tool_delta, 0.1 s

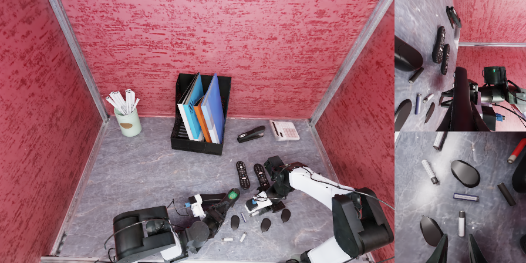R 257 855 325, -35 92 -18, -42 1 91, 26. L 115 796 314, 66 12 74, 9 -99 9, 20. Camera 910, 1 76 65, 100 -1 0

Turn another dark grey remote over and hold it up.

R493501503499498501499 L525493481501523496480
